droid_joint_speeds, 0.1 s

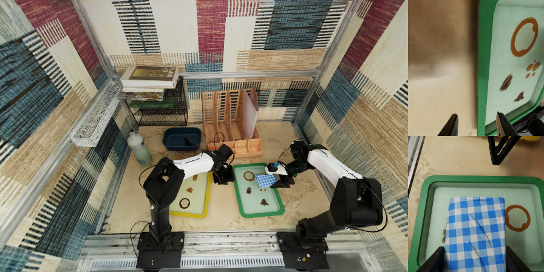R joints -1 84 60 -70 -42 -99, 227 -197 128, -7 66 -75, 99 10 0, 59. L joints -44 104 72 -38 22 -50, 249 -16 69, -5 -48 -88, 7 -88 47, 38. Camera -160 91 882, 66 3 -75, 1 -100 -3

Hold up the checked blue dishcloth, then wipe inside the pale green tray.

[0.00, 0.00, 0.00, 0.00, 0.00, 0.00, 0.80, -0.01, 0.02, 0.00, 0.01, 0.03, -0.03, 0.58]
